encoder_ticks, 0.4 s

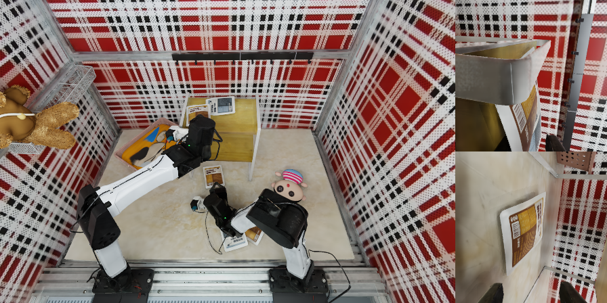R joints 56 112 42 39 41 -70, 340 -14 57, 91 16 -39, 38 8 92, 45. L joints -45 105 97 -8 -51 -103, 456 38 356, 98 12 -18, 18 2 98, 25. Camera -117 -64 881, 63 0 -77, 0 -100 -1
2680,3320,2529,2490,2509,1252,45,1531,3238,3150,1953,1468,879,25

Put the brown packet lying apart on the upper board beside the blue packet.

2662,3422,2573,2552,2500,1238,46,1498,3158,3065,1941,1436,866,26
